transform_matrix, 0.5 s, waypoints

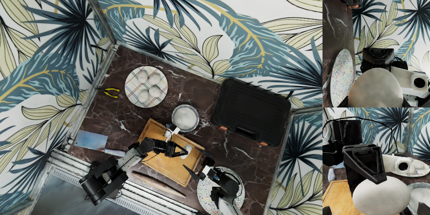R 281 -35 157, 19 98 1, 98 -19 2, 91. L 292 3 152, 21 -98 0, 0 0 100, 53. Camera 331 141 909, 14 6 -99, 42 -91 0
right matrix: -0.027 0.982 0.186 0.281 -0.008 -0.187 0.982 -0.035 1.000 0.025 0.012 0.157; gripper: 0.091
left matrix: 0.978 0.001 0.209 0.292 0.209 0.004 -0.978 0.003 -0.002 1.000 0.003 0.152; gripper: 0.053

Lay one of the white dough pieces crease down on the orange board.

right matrix: 0.000 0.975 0.221 0.295 0.003 -0.221 0.975 -0.004 1.000 0.001 -0.003 0.152
left matrix: 0.978 -0.001 0.209 0.292 0.209 0.003 -0.978 0.003 0.001 1.000 0.003 0.152; gripper: 0.042
